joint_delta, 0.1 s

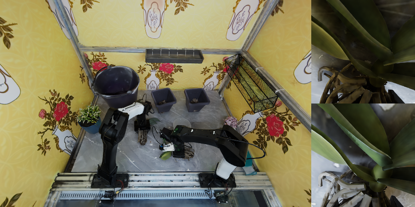R joints 57 100 60 -60 5 -27, 153 -101 32, -1 -18 -98, 100 -10 1, 59. L joints -26 118 83 -65 6 -33, 296 137 29, -20 -2 -98, 13 -99 0, 59. Camera -141 67 857, 65 -2 -76, -1 -100 2

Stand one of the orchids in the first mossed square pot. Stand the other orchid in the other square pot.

R512415498488509573498 L506421478520498562499
